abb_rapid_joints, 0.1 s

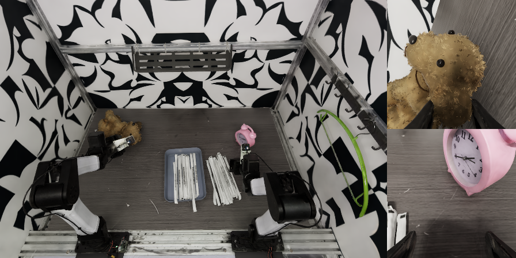R joints 3 89 19 34 4 1, 352 -297 31, 81 -3 -59, -1 -100 3, 84. L joints 8 97 43 21 15 72, 441 311 77, 81 -17 -55, -58 -37 -73, 41. Camera -144 -61 894, 63 0 -78, 0 -100 -1
T_ROB_R: MoveAbsJ [3.1,89.2,19.0,34.4,4.3,1.1], vmax, fine, tool0;
T_ROB_R: g_MoveTo 84.0;
T_ROB_L: MoveAbsJ [8.0,97.0,43.3,21.3,15.0,71.5], vmax, fine, tool0;
T_ROB_L: g_MoveTo 40.9;

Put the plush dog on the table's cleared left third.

T_ROB_L: MoveAbsJ [8.5,92.6,42.9,15.3,15.9,72.1], vmax, fine, tool0;
T_ROB_L: g_MoveTo 71.2;
